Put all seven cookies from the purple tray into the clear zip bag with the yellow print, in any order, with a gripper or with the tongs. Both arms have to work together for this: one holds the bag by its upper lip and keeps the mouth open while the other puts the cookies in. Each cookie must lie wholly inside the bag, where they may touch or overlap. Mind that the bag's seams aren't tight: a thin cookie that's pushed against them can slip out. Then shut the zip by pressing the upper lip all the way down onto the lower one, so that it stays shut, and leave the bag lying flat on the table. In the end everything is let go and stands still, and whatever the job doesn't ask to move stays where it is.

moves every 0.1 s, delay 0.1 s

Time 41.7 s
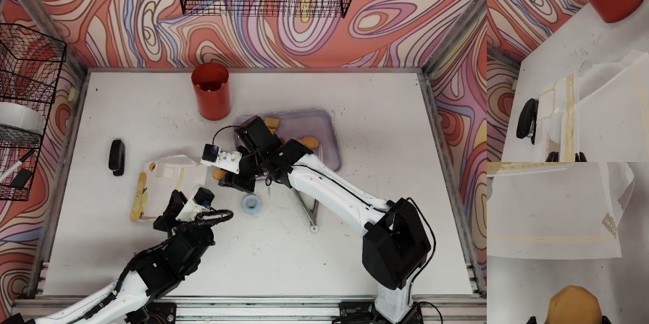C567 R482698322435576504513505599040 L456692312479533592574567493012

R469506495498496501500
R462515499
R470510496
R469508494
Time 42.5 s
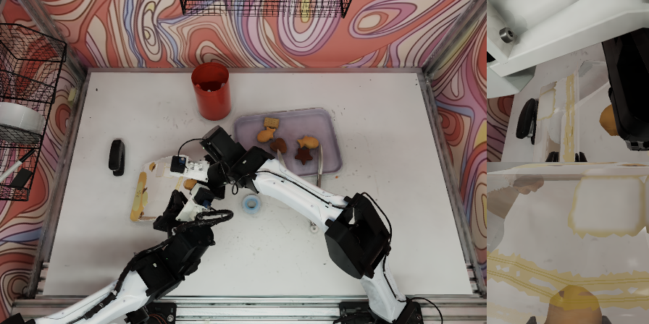C567 R463706318434575498504506600040 L456692312479533592573568493012

R492497504500503500500
R495496504
R497496503500502500514
R498496502500502500510
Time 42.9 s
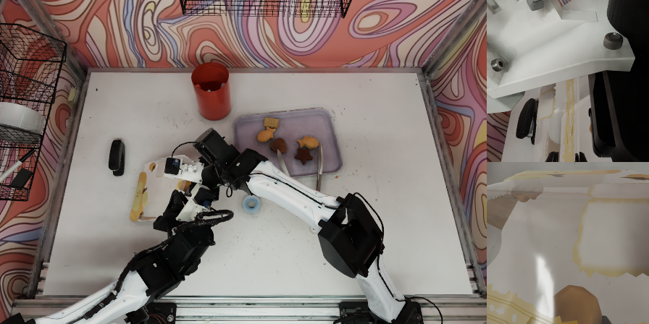C567 R460707319433575499505506600042 L456692312479533592573568493012

R498496501500502500505
R498496502
R498496501
R498497500
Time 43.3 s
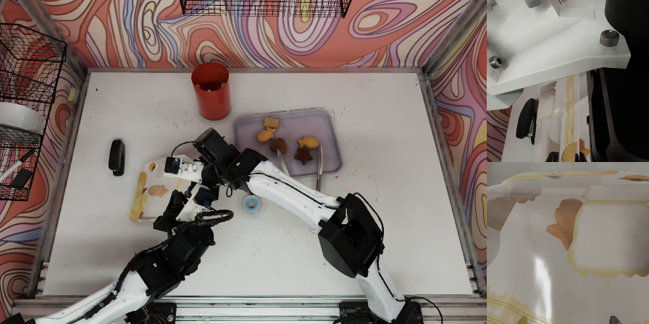C567 R460706319433574500506506600051 L456692312479533592573568493012

R513495501
R528491503
R535489503
R543478501
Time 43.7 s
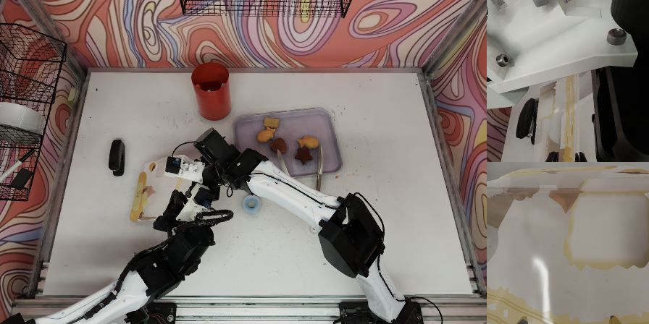C567 R462707319435576499507507600051 L456692312479533592573568492012

R546468500
R549467495502498502500
R534473492501497503500
R533479495501501502500
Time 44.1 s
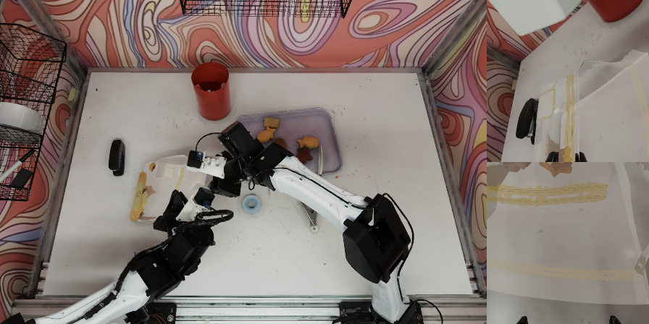C567 R476702321435576502510507599051 L456692312479533592573568493012

R537485500499507501500
R536489501499508500500
R533488510500514500500
R529489517501519499500
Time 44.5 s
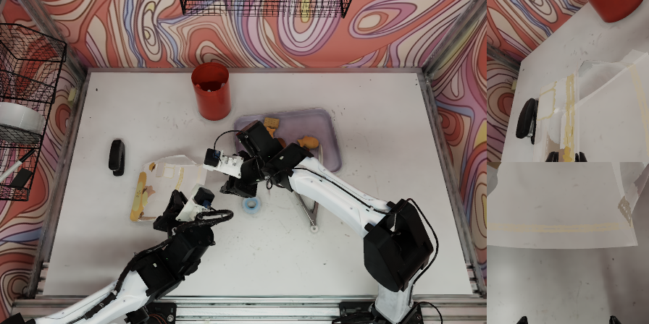C567 R485701321437577504516508598051 L456692312479533592573567493012

R528493518500523498500
R529495521500525497500
R530495523500527497505
R531494524500528497505
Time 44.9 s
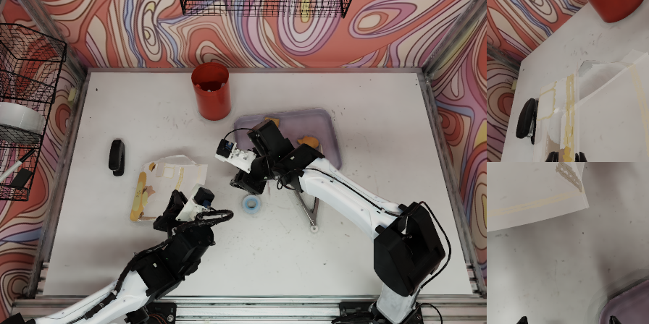C567 R493702326442580515537509593051 L456692312479533592574567493012

R531494523500528497505
R532494523500528497500
R532494523501528497500
R533494522501528497500
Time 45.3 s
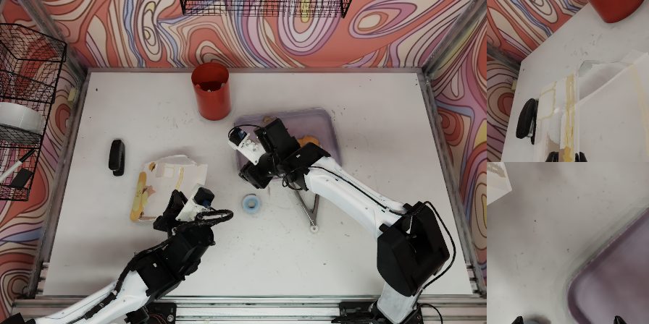C567 R500704332453584527560508580056 L456692312479533592574567493012

R533495522500529497500
R533495521500529496500
R534496521500529496505
R534497522499529495505
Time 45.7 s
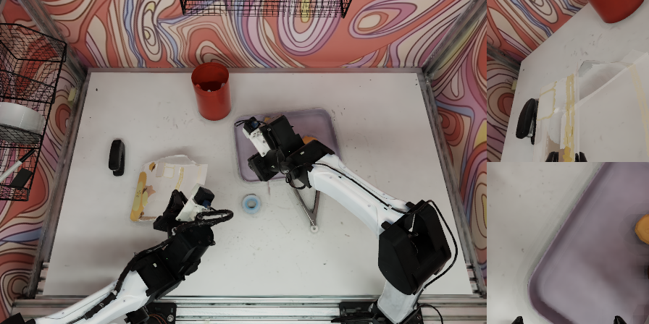C567 R508705338465586537579507561057 L456692312479533592574567493012

R532498523499527496500
R530501521499525496500
R528505516498521495500
R521505509498515496500
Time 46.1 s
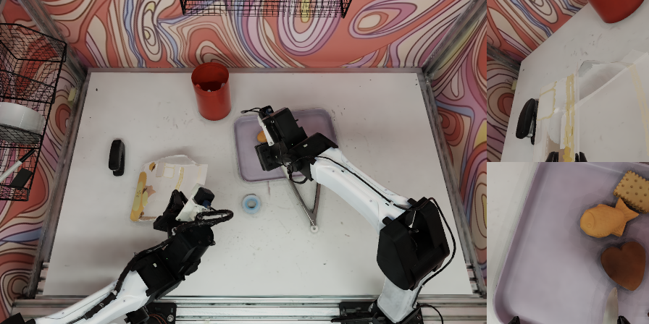C567 R514704344476587543591505542061 L456692312479533592574567493012

R518503508499512496500
R517501508500511497500
R517501509500510497500
R517501509500510497500
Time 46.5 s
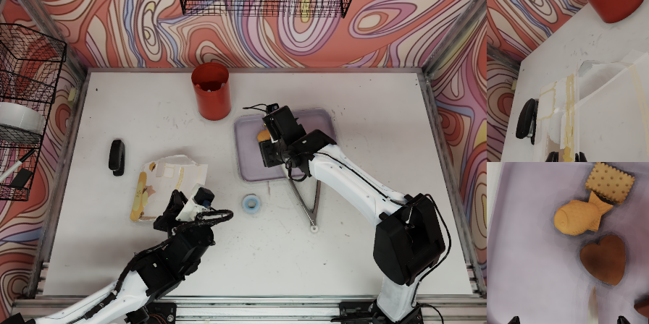C567 R518706347484588544596503529061 L456692312479533592574567493012

R517501508499510497500
R516501508499509497500
R515501507499508497500
R513501505500506497500
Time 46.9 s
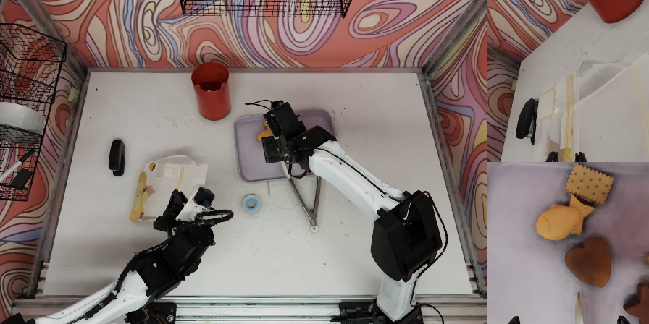C567 R521706349489589544598502522061 L457692312479533592574567493012

R511501503500505497500
R509500502500503498500
R508500502500502498500
R508500502
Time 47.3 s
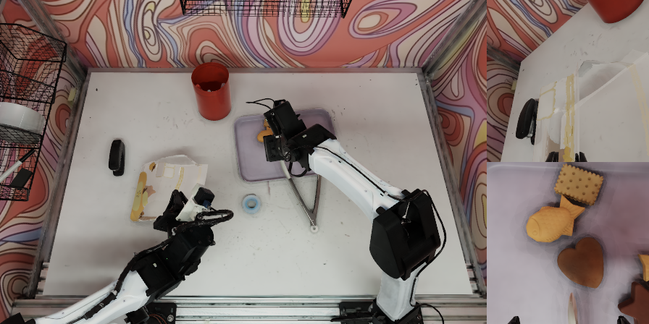C567 R522706349491589544598501518061 L457692312479533592574567493012

R507499502
R507499502
R505499501
R502500501
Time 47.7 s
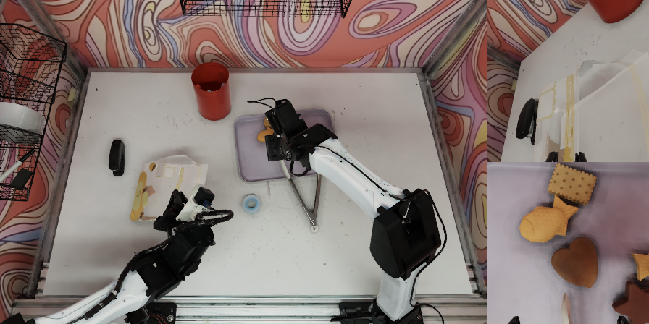C567 R523706350492589544598500517061 L457692312479533592574567493012

R501500500
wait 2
R499511509
R498523519
R497525521
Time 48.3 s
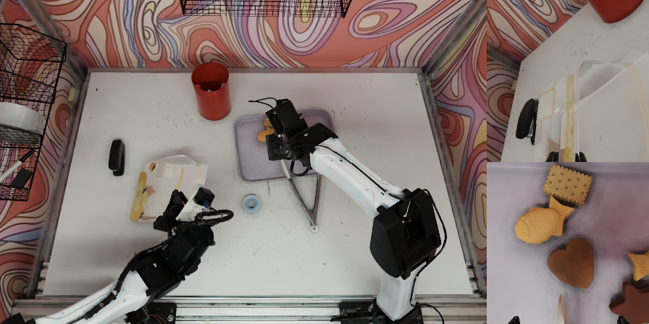C567 R524707351493589544599499516061 L457692312479533592574567493012

R497527519
R495523515
R493522513503498502500
R493526511503498502500
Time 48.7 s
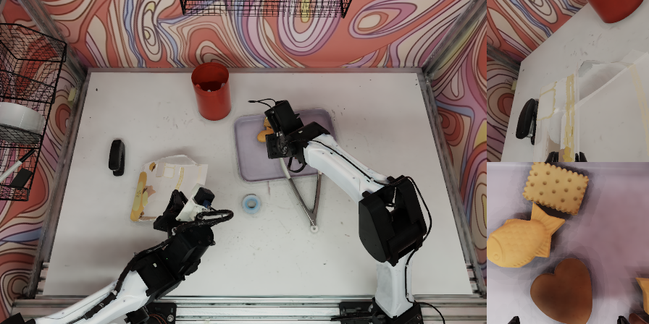C567 R525716355496590542599498515061 L457692312479533592574567493012

R495527506502498502500
R497528502
R498521500
R498513500
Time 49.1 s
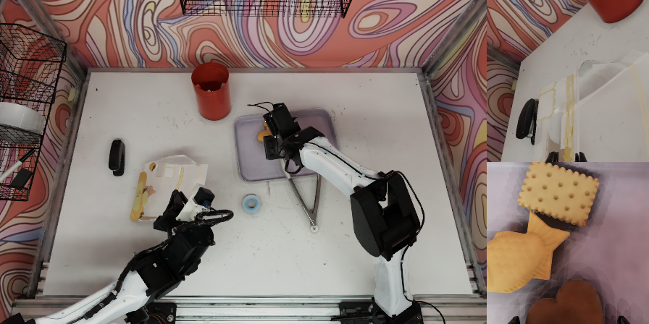C567 R524723358494589545599498515061 L457692312479533592574567493012

R498508499500499501495
R499509497499499501495
R500509496499499500495
R500510496498499500495
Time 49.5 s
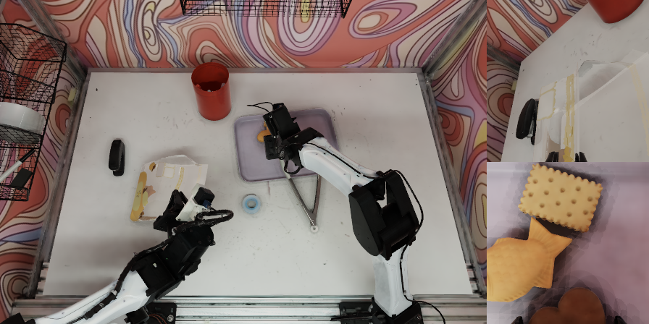C567 R523724359494589546599499515056 L457692312479533592574567493012

R500508496498499500495
R500507496498499500495
R501507496498499499495
R502507496498499499495
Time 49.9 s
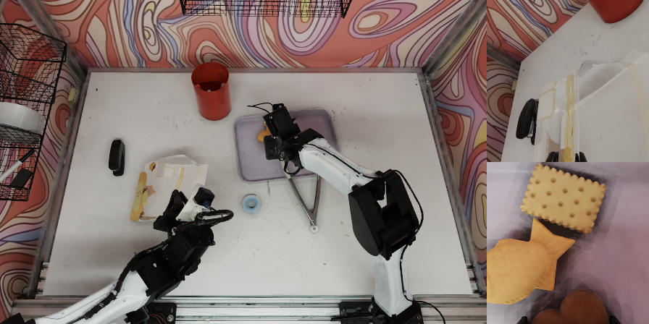C567 R523724359493588547599500516050 L457692312479533592574567493012

R502507495497499499495
R502507495497499499495
R502507494497500499495
R503507495497500499507
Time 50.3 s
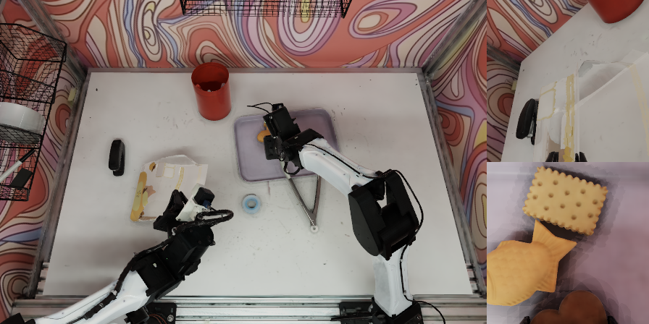C567 R523724359492588547599500516048 L457692312479533592574567493012

R503507495497500499500
R503493495
R503480495
R503467495
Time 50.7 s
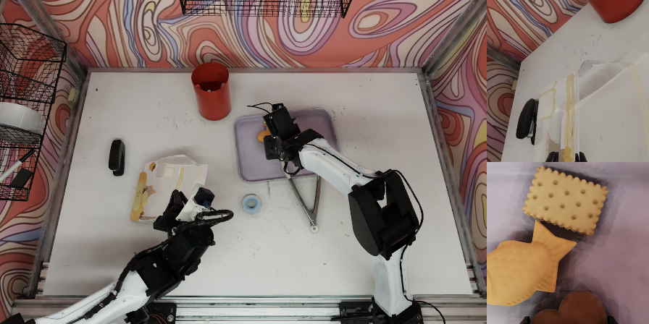C567 R523724359492588547599500516047 L457692312479533592574567493012

R501454497
R499456501
R497459505504500502500
R497466505505500503500
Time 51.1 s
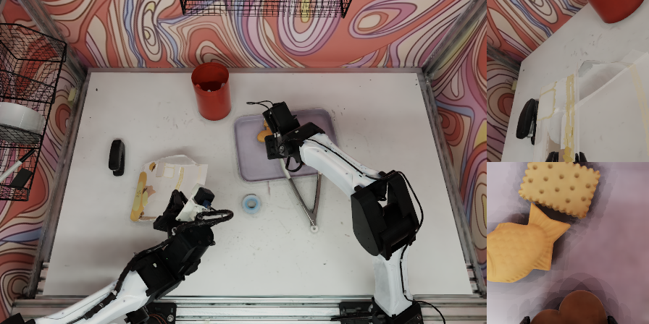C567 R524721356496591540599498517047 L456692312479532592574567493012

R496467506506500503500
R495466508507500504500
R495466509507500504500
R494467509507500504500
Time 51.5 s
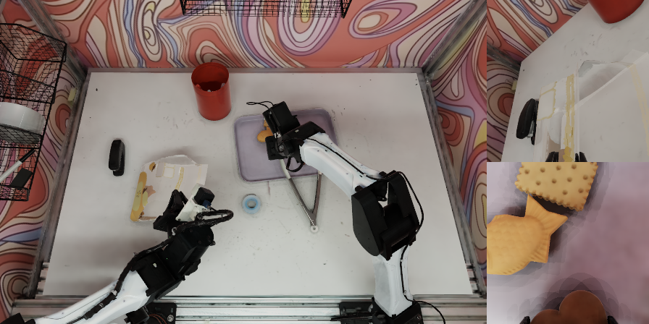C567 R525721355496592539599497517047 L456692312479532592574567493012

R495472508506500504500
R497484505504500502500
R499498501
R500507499
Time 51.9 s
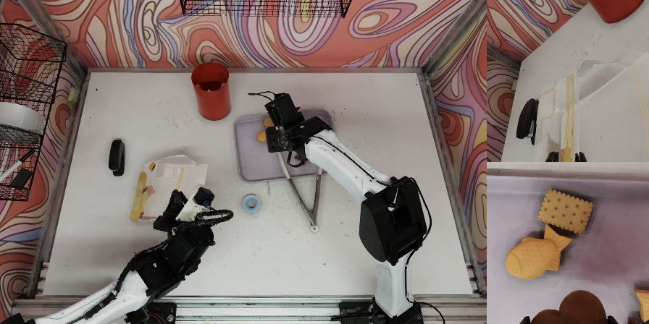C567 R523711358493589545599500516047 L456692312479532592574567493012

R500508499
R500508499
R501508499
R501508499
R501507499
R501507499
R501507499
R501507500
R501507499
R501506499
R501504499
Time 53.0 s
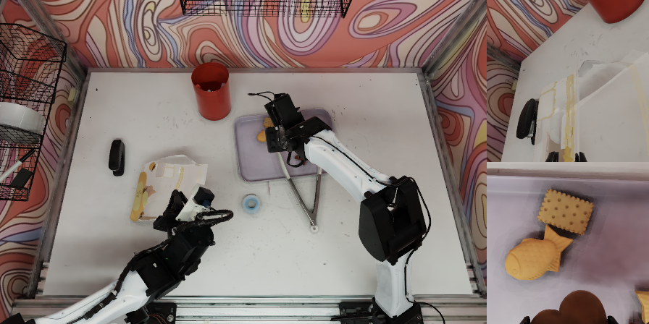C567 R523712358493589545599500516047 L456692312479532592574567493012

hold
hold
hold
R496487495501496501500
R491473490501491502500
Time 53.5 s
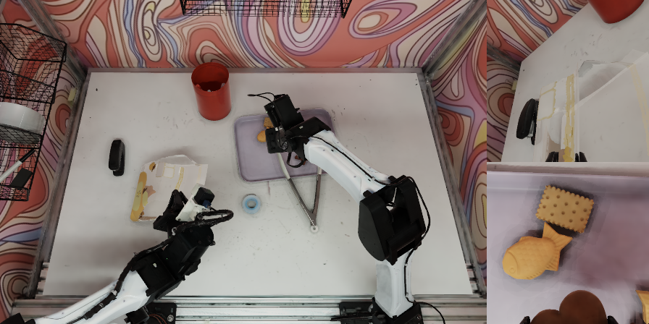C567 R523713358493589544599499517047 L456692312479532592574567493012

R488463488501489502500
R480459481502483505500
R471454476505478507500
R464456472506473509500
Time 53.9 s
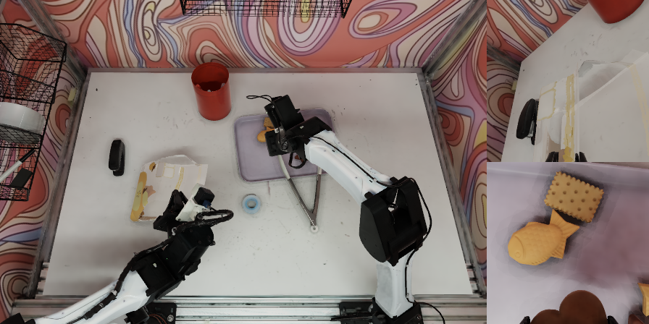C567 R522711355490590542597498526047 L456692312479532592574567493012

R463464468506471510500
R463472470505470510500
R464476471505470510500
R463474472506470510500
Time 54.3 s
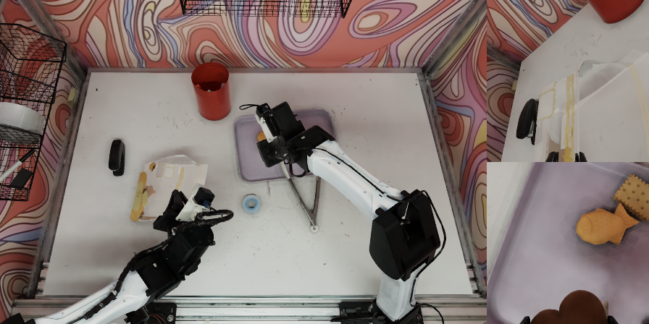C567 R514706346475589539587503549047 L456692312479532592574567493012

R463471471507470511500
R462468471507470512500
R462468471507470512500
R463469470507469512500
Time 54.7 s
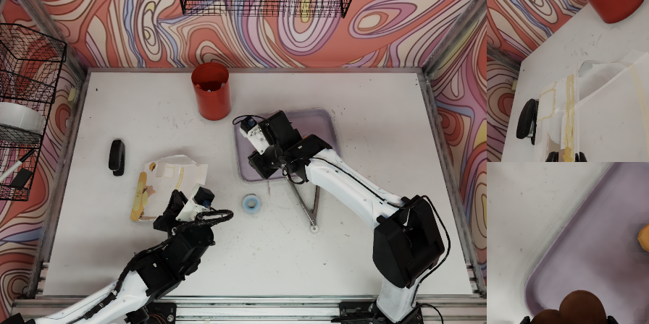C567 R505705339461586532570506571047 L456692312479532592574567493012

R463471468506469512500
R464471466505469512500
R464470465505469512500
R464470464505469512500
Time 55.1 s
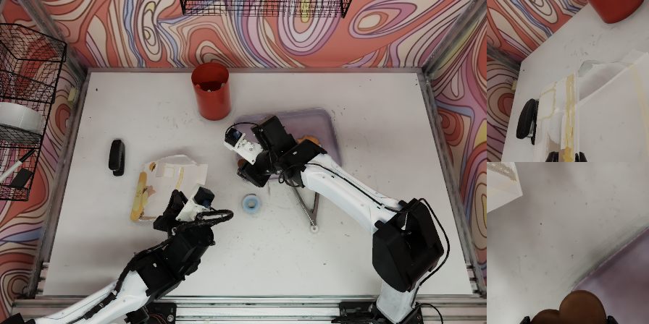C567 R496704331449583521548508587047 L457692312479532592574567493012

R463470464505469512500
R458475468505471511500
R453480472504473511500
R457486477502478509500
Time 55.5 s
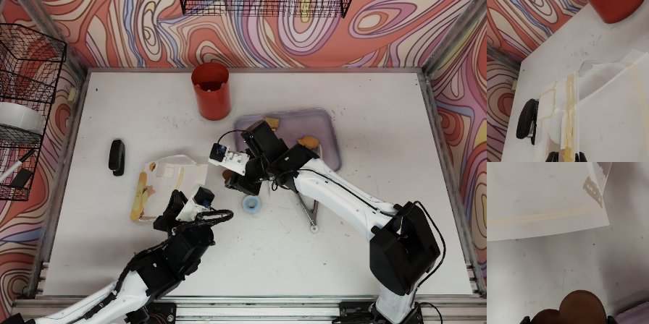C567 R486700323439579510523506597047 L457692312479532592574567493012

R459500484500485506500
R461506490499491505500
R460506495499495505500
R467499497499497505500
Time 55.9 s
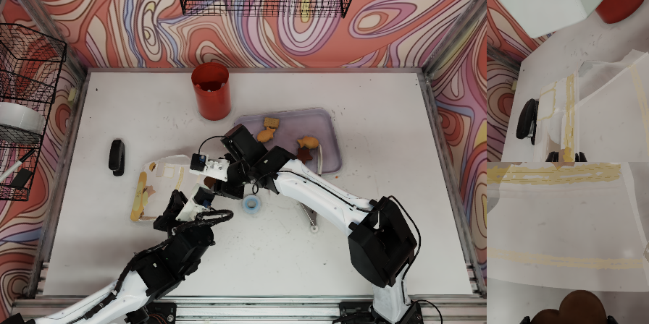C567 R475704319437577502509505599047 L457692312479532592574567493012

R471494494500498505500
R475493491499499505500
R476496489499499504500
R475497488499499504500 L501498501
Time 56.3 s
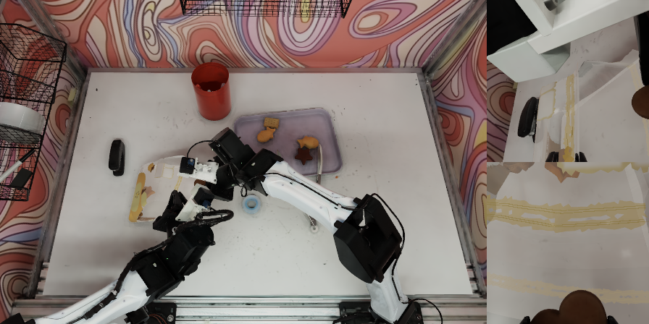C567 R469706319436576502508505600047 L456693312478533592572569493012

R476498487499498504500 L502498502502501498490
R481499489498499503500 L502498501
R484501491 L502498501502501498490
R486503491 L502498501502500498490
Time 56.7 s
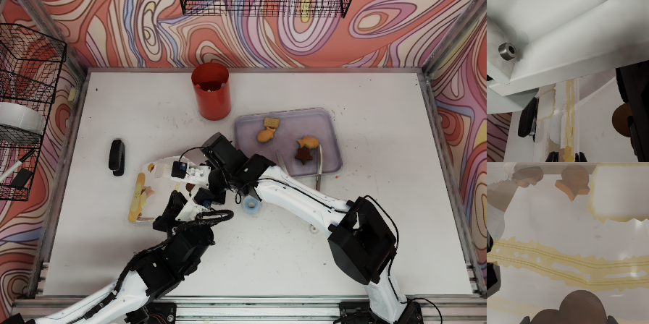C567 R464706317434575502507503600047 L456693312478533592572569492012

R486504492 L502497501502500498490
R485504492 L502497501502500497490
R488505492497499500500 L501497501
R493505492496500499500
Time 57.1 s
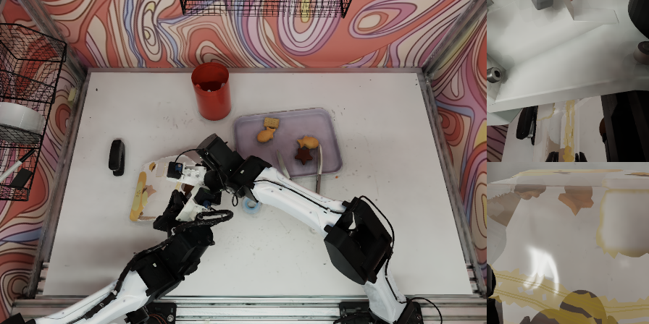C567 R461706317432573503507502600047 L456692312479533592573568492012

R495505492496500499515
R495505492496500499515
R494503490496499499510
R493499488496498500500 L499503499
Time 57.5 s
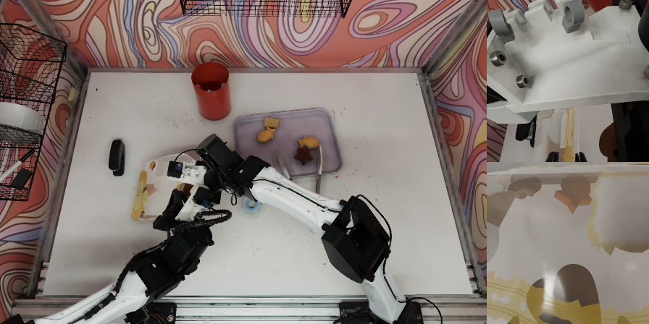C567 R461708317433574504508502600061 L457691313480531593575566494012

R496498491496499500500 L498504499498500503490
R496498492496499501500 L498503499498500503490
R496498492496499501500 L498503499498500502490
R497498492497499501500 L499503499498500502490
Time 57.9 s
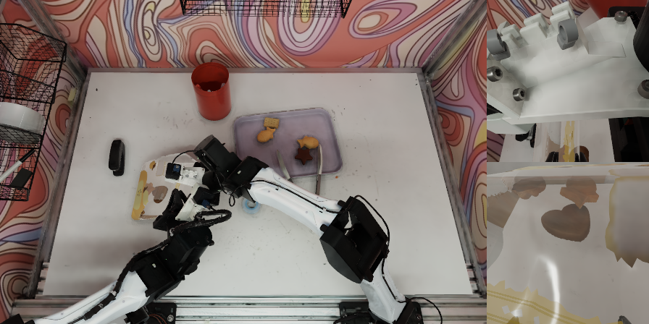C567 R461708317434575503507502600062 L457691313480531593575566494012

R497498493497499501500 L499503499498500502490
R497498493497500501500 L499503499
R497498493497500501500 L499503499
R498498494497500501500 L499503499
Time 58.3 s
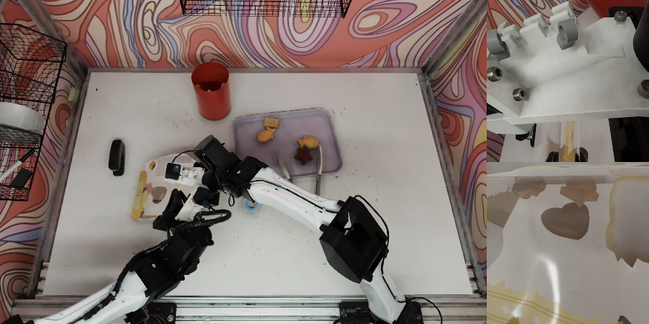C567 R461708317434575503507503600062 L456691313480531593575566494012

R498498494 L499503499
R498498495 L499503500
R510491502 L500503500
R522485509 L500503500
R526483511 L500503500
R538478510 L499503500
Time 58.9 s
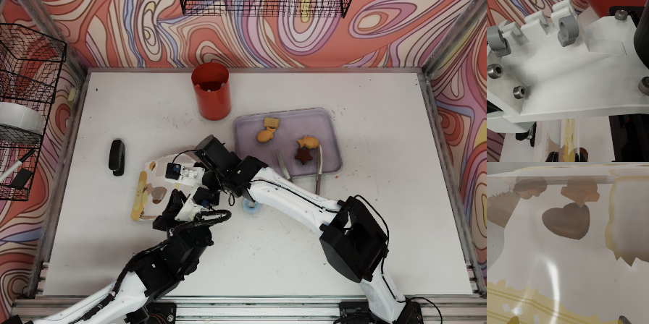C567 R461708316433574501507505600062 L457691312480532593575566494012

R549473509 L499502500
R558470509504501499500 L498502500
R561474519507505499500 L498501499
R559478526509508499500 L498501499
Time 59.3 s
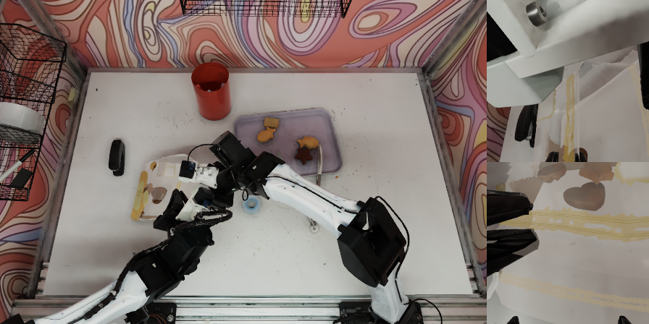C567 R471703313433574493507515599062 L457692313480532593574567493012

R550483527510508498500 L498501499
R540488532510513497500 L498501499
R535492537510518496500 L498501499
R535496542509523494500 L499501499
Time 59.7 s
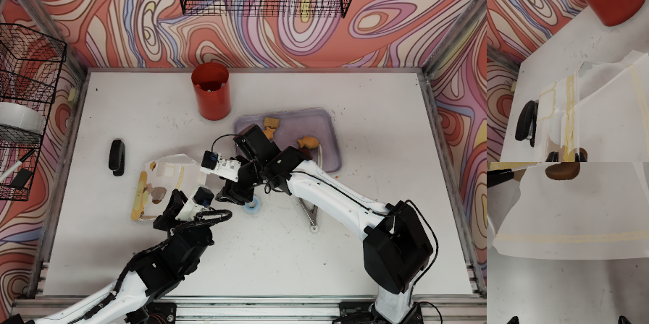C567 R482700316434575497515517597062 L457692313480532593574567493012

R534495547510526493500
R535493552511528493500
R536492553511529493500
R536492552511530493500
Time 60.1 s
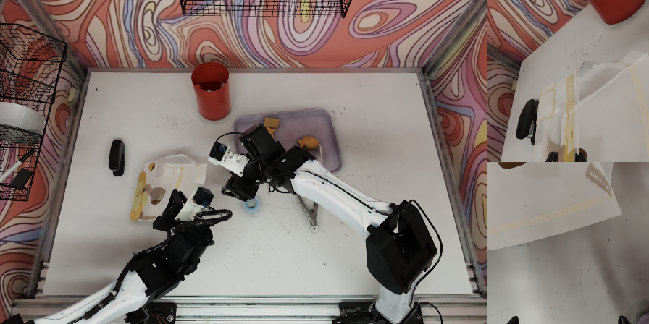C567 R487703321439579506535520592062 L456692312479532592574567493012

R537491552511530492500
R537491552511530492500
R538491553511530492500
R538490554510530491500
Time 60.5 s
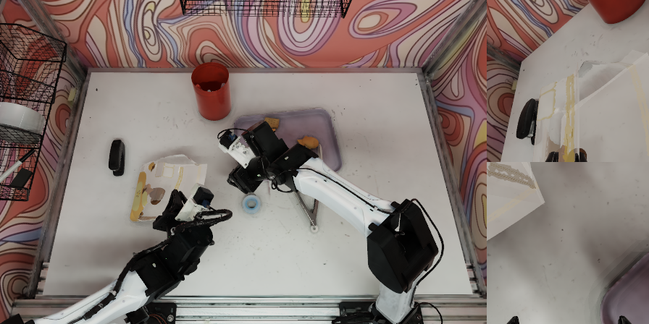C567 R493705329449584520561518577062 L456692312479532592574567493012

R538492554509530491500
R539497552508530489500
R542503550506530488500
R544505548505530487500
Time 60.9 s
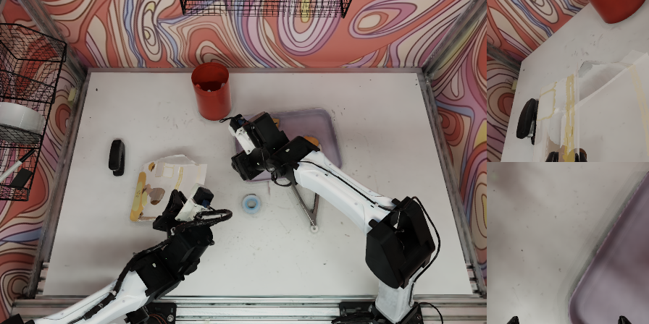C567 R497703338459585532579516559062 L456692312479532592574567493012

R546503548505530487500
R546501547506529487500
R544500543506526488500
R542499539506523488500
